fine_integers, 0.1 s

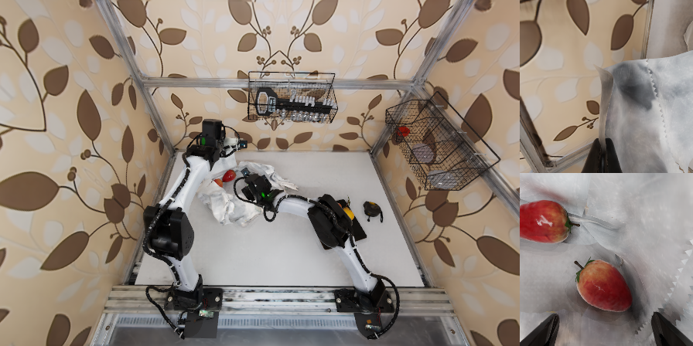R 477 100 59, 81 23 -54, 45 -83 33, 79. L 527 239 292, 85 5 -52, -52 3 -85, 2. Camera -122 69 890, 62 0 -78, 1 -100 0
47662,10028,5900,25482,9014,14716,7914,52739,23882,29219,-15885,15880,-8403,168

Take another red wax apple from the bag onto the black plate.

49442,10543,4679,25204,9778,14573,7970,52772,23962,29427,-15850,15843,-8385,0
